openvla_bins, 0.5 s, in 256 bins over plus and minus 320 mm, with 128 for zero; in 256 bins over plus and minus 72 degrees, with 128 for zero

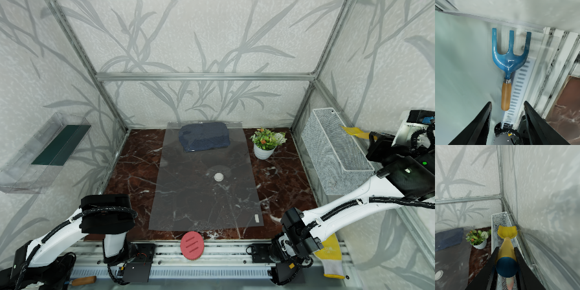R 466 -25 519, 21 -56 80, 98 18 -13, 24. L -541 481 641, -15 71 69, -22 -71 67, 51. Camera 883, -1 -64 -77

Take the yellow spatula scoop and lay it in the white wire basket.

128 128 128 128 128 128 0 128 128 128 128 128 128 141
